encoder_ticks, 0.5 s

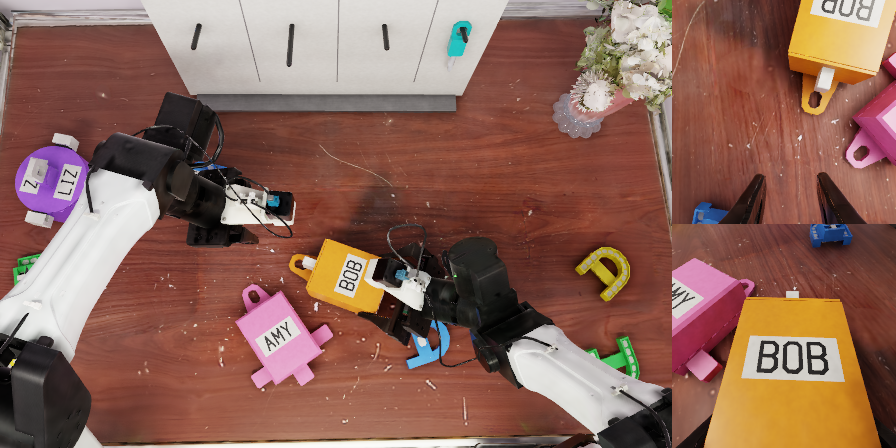R joints 27 92 28 20 -37 -26, 264 -66 44, 26 79 -55, 93 -35 -6, 82. L joints -18 113 90 -61 27 78, 351 113 97, -6 -46 -89, -99 12 1, 36. Camera 159 2 859, 24 -1 -97, -2 -100 1
2359,3093,2369,2277,1624,1749,82,1848,3330,3069,1354,2355,2932,36

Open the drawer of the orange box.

2373,3195,2349,2488,1645,1796,42,1810,3430,3121,1317,2439,3102,36
